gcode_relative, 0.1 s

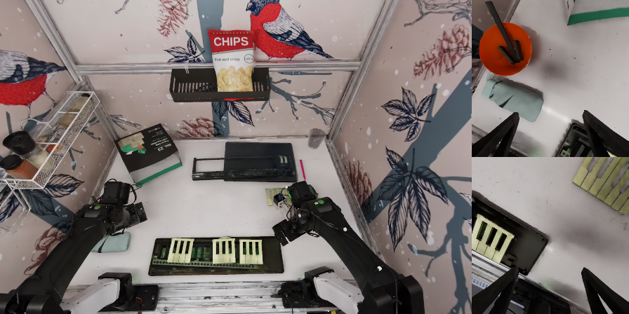R 182 -240 103, 17 15 -97, 50 -87 -5, 89. L 228 336 111, 36 23 -91, 46 -89 -4, 89. Camera -131 -52 874, 65 -1 -76, -2 -100 0

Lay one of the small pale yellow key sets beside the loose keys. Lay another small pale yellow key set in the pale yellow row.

T1 G91 G1 X-4.0 Y9.3 Z-0.5 A-0.1 B0.3 C-2.0 S88.8
T2 G91 G1 X-6.5 Y-13.7 Z-0.2 A-0.5 B1.0 C-2.2 S89.1
